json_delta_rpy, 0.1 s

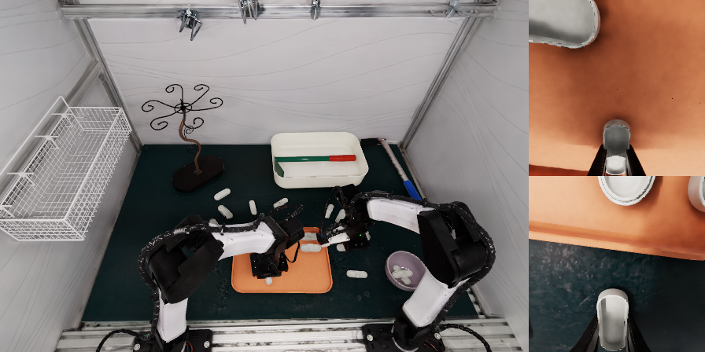R 270 -217 17, 0 0 -100, 100 9 0, 23. L 183 50 19, -2 1 -100, 14 -99 -1, 18. Camera -142 77 865, 65 -3 -76, -3 -100 1

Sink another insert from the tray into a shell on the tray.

{"right": {"grip": 0.19}, "left": {"position": {"x": 1.0, "y": 1.0, "z": 8.9}, "rotation": {"roll": 0.2, "pitch": 0.1, "yaw": -1.7}, "grip": 0.13}}
